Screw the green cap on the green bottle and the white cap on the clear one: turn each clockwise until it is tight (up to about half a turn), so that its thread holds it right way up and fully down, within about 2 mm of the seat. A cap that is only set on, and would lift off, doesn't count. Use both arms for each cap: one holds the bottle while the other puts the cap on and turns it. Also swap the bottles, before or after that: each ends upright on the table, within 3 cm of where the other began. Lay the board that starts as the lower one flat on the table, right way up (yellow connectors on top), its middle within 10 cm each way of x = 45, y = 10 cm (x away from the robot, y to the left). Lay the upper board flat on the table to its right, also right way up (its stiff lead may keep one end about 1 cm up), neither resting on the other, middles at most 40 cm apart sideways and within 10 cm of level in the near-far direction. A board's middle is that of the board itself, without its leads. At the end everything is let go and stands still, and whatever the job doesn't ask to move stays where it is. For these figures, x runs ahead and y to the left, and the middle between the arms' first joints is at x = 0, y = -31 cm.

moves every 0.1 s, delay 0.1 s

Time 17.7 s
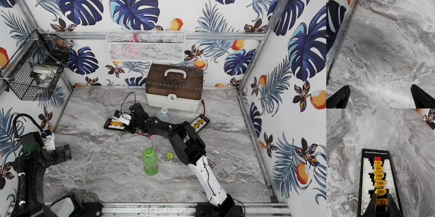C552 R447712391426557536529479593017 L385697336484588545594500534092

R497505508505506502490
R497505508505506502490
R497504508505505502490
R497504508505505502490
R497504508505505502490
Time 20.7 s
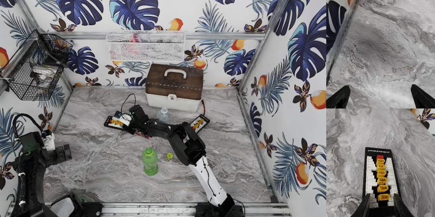C552 R447711391428556541534477591036 L385697336484588546594500534092

R503468501503500502500
R502470502503500503500
R501469502504500503500
R501468503504500503500
R501470503504500503500
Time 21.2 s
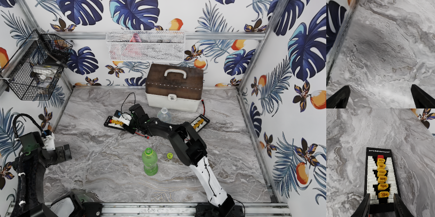C552 R448709391428557540533477592036 L385697336484588546594500534092

R500478502503500503500
R500490501
hold
R500504500
R499504500
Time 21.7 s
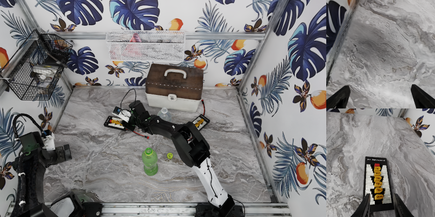C552 R448702391426553542534475591036 L385697336484588546594500534092

R499504501
R500504501
R500504501
R499504500
R499504500
R499504500
R500504501
R506491501498506499540
R512478501497512498540
R522460503496521497536
R531438504495527498516
R538421504496532499509
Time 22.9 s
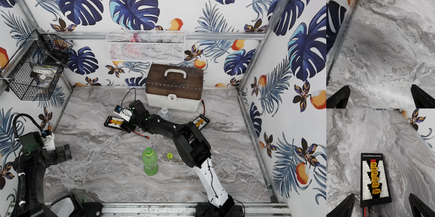C552 R452700392433557547542478588087 L385697336484588546594500534092

R543415505496535500500
R552424507496538501500
R561437507494539501500
R571454507492539502500
R577461509492538503500
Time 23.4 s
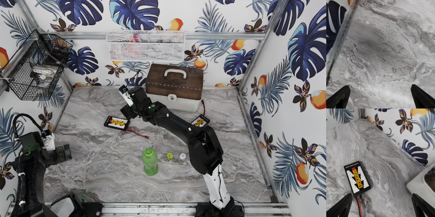C552 R465672395453558567572482567091 L385697336484588546594500534092

R584467509493537505500
R588468511495537507500
R587473507496534509500
R586482503495532509500
R584495500494529509500
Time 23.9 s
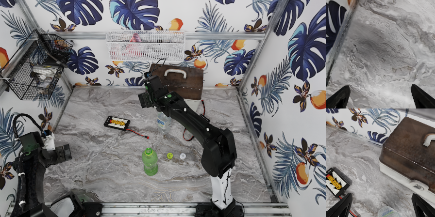C552 R493662400478561576594493533091 L385697336484588546594500534092

R583503499493528509500
R581509496493527509500
R578511495493526509500
R573517492493526508500
R568522490493526508500
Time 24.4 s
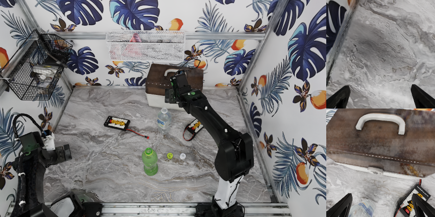C552 R526666403498567574600505498091 L385697336484588546594500534092

R560532486492527506500
R554539485492528505500
R544547483493531502500
R538552482493533499500
R528557483495534496500
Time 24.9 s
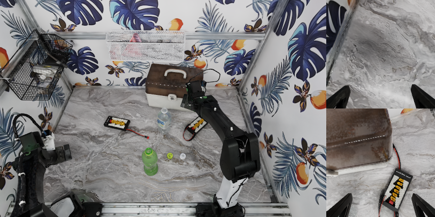C552 R547682399516576563593509465091 L385697336484588546594500534092

R521563484495535493500
R513559484495531492500
R509550484497528491500
R510527487499520492500
R512510489500514493500
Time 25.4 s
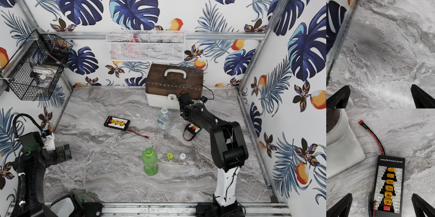C552 R550705395537580547577502436091 L385697336484588546594500534092

R512499491501509494500
R511497492500506494500
R510498492499504494500
R509498492498503494500
R507499493498502494500
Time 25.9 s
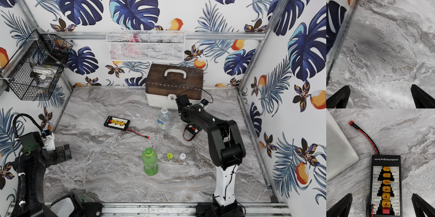C552 R552707394542579545571502430091 L385697336484588546594500534092

R505499494498501496500
R502500497
hold
hold
hold
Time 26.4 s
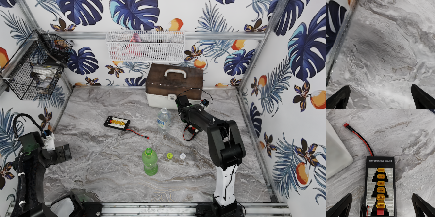C552 R554706392546577543570498428091 L385697336484588546594500534092

hold
R501505502501500500500
R502510504
R504517506502500500500
R506522509
R507524510
R506522510502500500500
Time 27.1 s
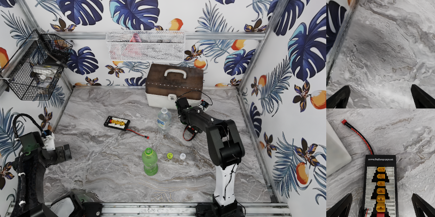C552 R553711392546577544570498429091 L385697336484588546594500534092

R505516509
R505513508
R504512507
R505513506
R505512504
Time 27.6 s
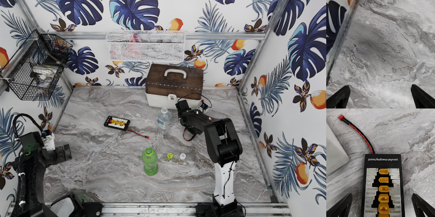C552 R554716394546577545570500428091 L385697336484588546594500534092

R505512504
R505512504
R504512503
R505510502
R504507502
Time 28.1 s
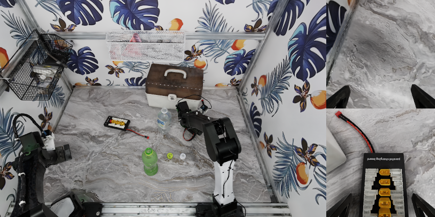C552 R554719395546576545570500428091 L385697336484588546594500534092

R504505503
R504505503
R504505502
R503505502
R502503501
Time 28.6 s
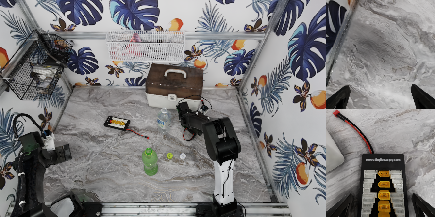C552 R555720395546576545570500428091 L385697336484588546594500534092

hold
hold
hold
R499500499500500501460
R499500499500500501460
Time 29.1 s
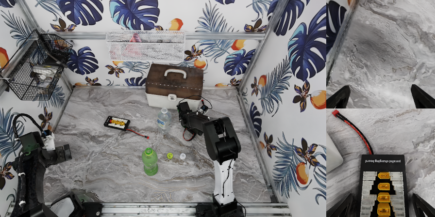C552 R555720395547576545570500429082 L385697336484588546594500534092

R499500500500500501460
R499500500500500501460
R499500500500500501460
R499500500500500501460
R499496500
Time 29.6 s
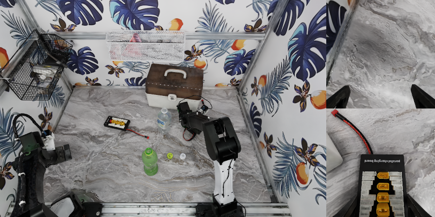C552 R556720395547576545570499429068 L385697336484588546594500534092

R499493500
R499487499
R499482499
R499474498
R499467496
R499463495
R498460496503500501490
R498464500505500501490
R498469504506500501490
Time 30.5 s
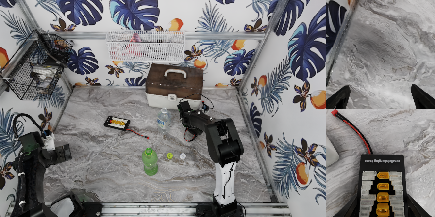C552 R556716392547578541570496429068 L385697336484588546594500534092

R498474506506501501490
R498478507505501501490
R498478507506501501490
R498477508506501501490
R498479508506501501490
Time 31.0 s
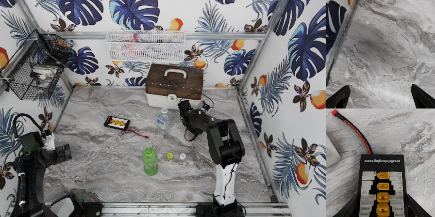C552 R556714391547578541570496429068 L385697336484588546594500534092

R499483506505501500490
R500491503503501500490
hold
R501502499
hold
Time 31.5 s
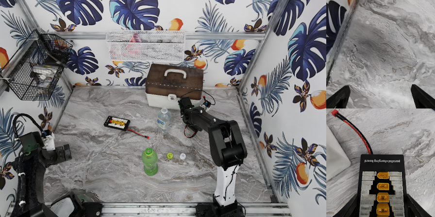C552 R556709393546577545570501428068 L385697336484588546594500534092

hold
hold
hold
hold
R500502499
R500502499
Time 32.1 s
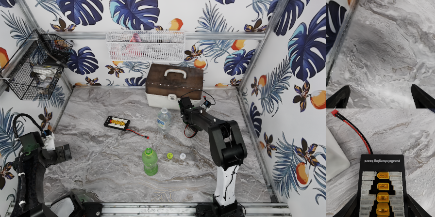C552 R556708393546576545569500428068 L385697336484588546594500534092

R499502500
R496489495501500500490
R492476490503502501490
R488457483507503503490
R485439480510505504490
R483427477512507505490
R483426476512508505490
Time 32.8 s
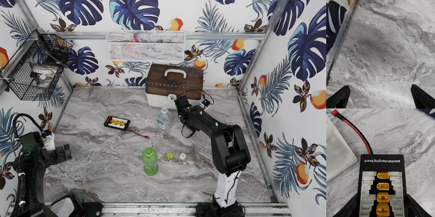C552 R551697389545575549568506427068 L385697336484588546594500534092

R481431472510508504490
R479436469508507504490
R473440469507506505490
R467442469506503506490
R460449469505502507490
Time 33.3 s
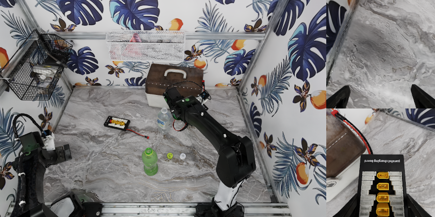C552 R539670381543569558563523426068 L385697336484588546594500534092

R460458470502502506490
R454475474499500505490
R448491478496497504490
R443507481493494503490
R440513483493493504490
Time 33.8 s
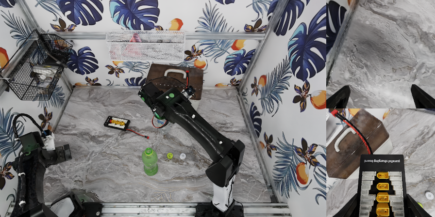C552 R515651372530569566562539432068 L385697336484588546594500534092

R437520486492491506490
R434526487491489507490
R433533488490487507490
R432537488490486507490
R432543488491486506490
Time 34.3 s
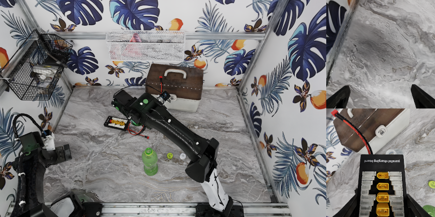C552 R489656367515573566568541439068 L385697336484588546594500534092

R431545488492486506490
R433549485492486504490
R435550483493486503490
R443554477494487499490
R450557472495488496490
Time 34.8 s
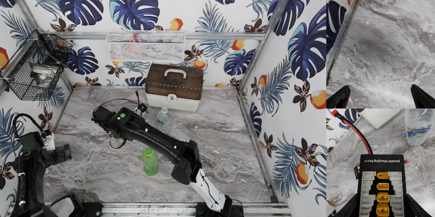C552 R466672361502578562576540448068 L385697336484588546594500534092

R461561466496490491490
R471568462497491485490
R482570460499490479490
R490569461501489475490
R492559468503483475490
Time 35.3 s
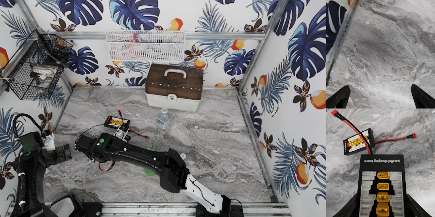C552 R451693345502579561587528460068 L385697336484588546594500534092

R493551475504478475490
R488538489504469478490
R480527500503463482490
R475518509502461487490
R469503514501461493490
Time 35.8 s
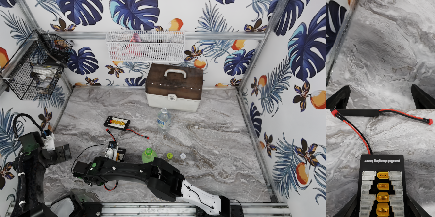C552 R447712335504577564600502491068 L385697336484588546594500534092

R470496514500467499490
R472495512499473502490
R481503509499482502490
R487510504498488502490
R492511501498493502490
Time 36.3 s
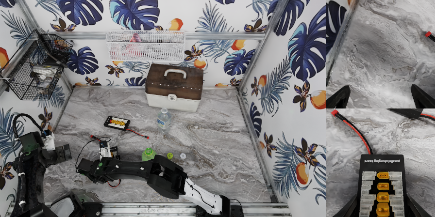C552 R440716339488576563597496523068 L385697336484588546594500534092

R495510501497496502490
R495506501497497502490
R497505500497497502490
R498505500497498501490
R499506500497498500490
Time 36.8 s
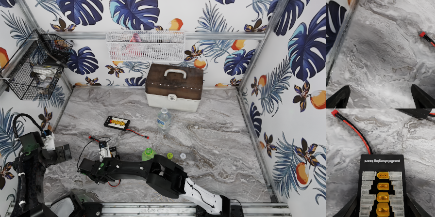C552 R439718339485576563596498526068 L385697336484588546594500534092

R499504500497498500490
R499504501497498500490
R499504500498498500490
R499503500
R500502500
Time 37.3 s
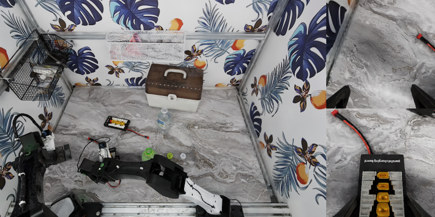C552 R438718338483577561596498528068 L385697336484588546594500534092

R501502500
hold
hold
R502501500
hold
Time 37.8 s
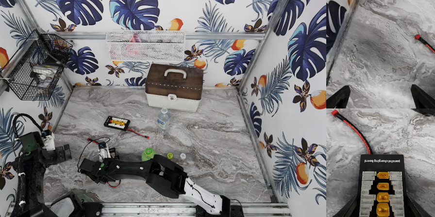C552 R438719338483577561596499529068 L385697336484588546594500534092

R502500500
R502500500
R502500500
R502502500
R502503500
R502503500499500499520
R502503500499500499520
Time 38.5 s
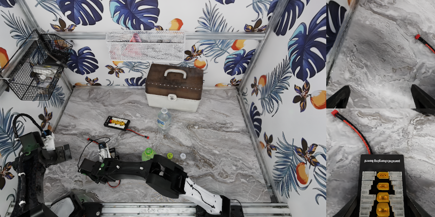C552 R438719338482577561596499529068 L385697336484588546594500534092

R502503500499500499518
R501503499
R501503499
R501502498
R501496497
R501489496
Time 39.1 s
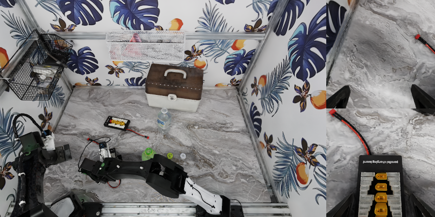C552 R438719339483578561596498529086 L385697336484588546594500534092

R501479496
R499469496
R497461497501501504500
R495457498501501505500
R495465498502501505500
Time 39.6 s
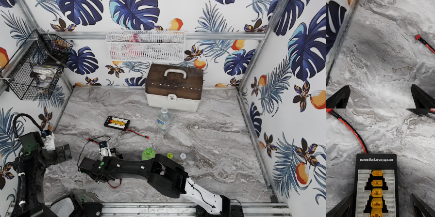C552 R441716338486579560596495529086 L385697336484588546594500534092

R495475498501501504500
R496485497501501503500
R495487497501501503500
R493487498501501504500
R492486498502501505500
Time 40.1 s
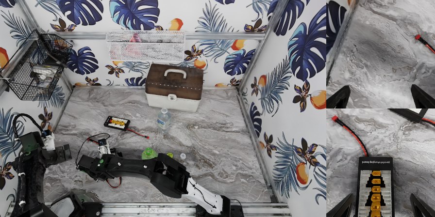C552 R441712338486579560596495529086 L385697336484588546594500534092

R493488498502500504500
R496492499
R497493501
R498493503
R499494503
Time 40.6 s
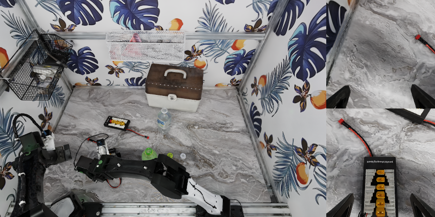C552 R439710337484578560596497529086 L385697336484588546594500534092

R499496502
R500498502
hold
R501502501
R501502501
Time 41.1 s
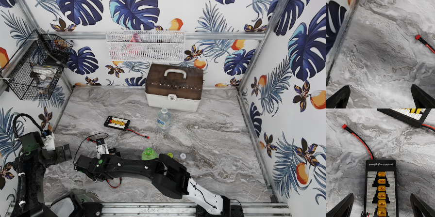C552 R439708337483577561596499529086 L385697336484588546594500534092

R501503500
R501503500
R501502500
R501502500
R501502500
R501502500
R503489502 L506501489
R505476504499498499500 L513503478
R508462506499497499505 L521505468501501500500
R510451507499495500505 L526510462
R512450508499495500500 L527513462497501498500
R515454508498494499500 L531515465496502497500
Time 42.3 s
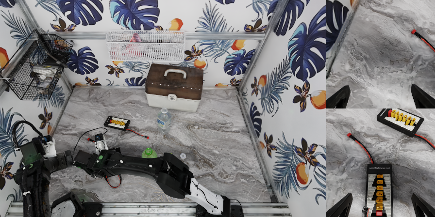C552 R440697339481576562595499530091 L389695328481584551594501534092

R516460507498493498500 L534516466495501497500
R518463505497491497500 L536517467495501497500
R513475502497492497500 L524515473494498497500
R515473502497492498500 L522517476494495498500
R517472503497492499500 L524518479494493499500
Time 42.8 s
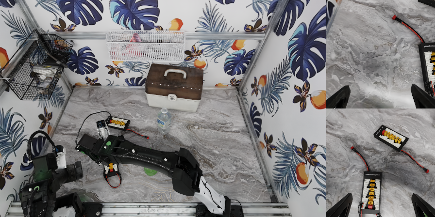C552 R446681344478575562594499534091 L403696319485583555597500526092

R513480501497493499500 L518515484496494500500
R508489499497495500500 L499511488497486500500
R502501497497496499500 L481507492498480502500
R500510496496496497500 L486506494498487502500
R499511495496496497500 L491506495498493502500
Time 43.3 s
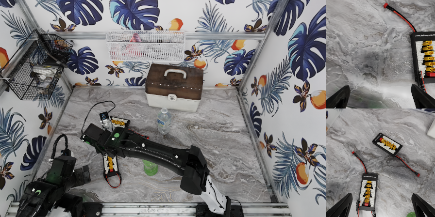C552 R450672346475574562593501537091 L410699316488584553597498526092

R499511495496497497500 L493506495498495502500
R499510496497498498500 L495506496498497502500
R500509498498498498500 L497503497
R500508499 L499501499
R499505500
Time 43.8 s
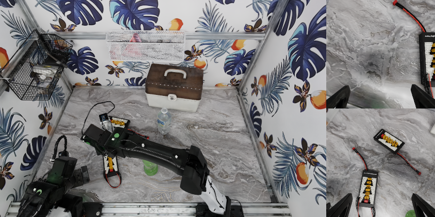C552 R450674345475577559592500540091 L408701315483585550595500532092

hold
R498499501
R499500501
R499499501
R499499501
R499500501
hold
R507494505498498500500 L504501503
R516488508496495499500 L508502505
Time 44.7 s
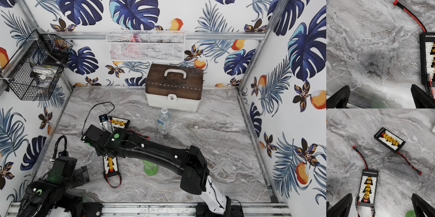C552 R450675344474577558591500541091 L408701315483585550595501532092

R528485511493491498500 L512503507
R539480514492488498500 L512504509501499500500
R541478510491487499500 L510503510502496499500
R540481506491486499500 L509502510504495499500
R539488504490485499500 L510501511504496499500
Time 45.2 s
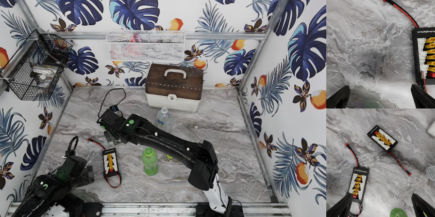C552 R462671353472582550588501547091 L413702317485586549596502527092

R541495502489484498500 L511502511504496499500
R530496498491486498500 L507501509503496499500
R531495498492488500500 L508501510503496500500
R534496497493489500500 L509501510503497500500
R541497497492490500500 L512502511503498500500
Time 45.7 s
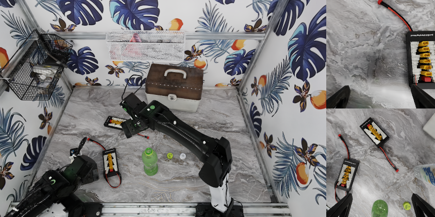C552 R476670358469587538582505556091 L417703319485585551596501527092

R533494497494492501500 L509501510503497499500
R533496496496494502500 L510501511503497499500
R534501493496495502500 L511501512503498500500
R539504492496495502500 L514501514
R527498495498496503500 L511500512
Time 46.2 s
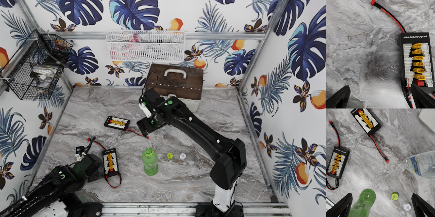C552 R492672360469590530580508559091 L422705322484585551596502527092

R527501495501497502500 L512498514503498499500
R526507492502497501500 L514496515504498499500
R532514488502496500500 L517496517504499499500
R523507493502497502500 L515494515504499499500
R521508493505496501500 L516492517505499498500
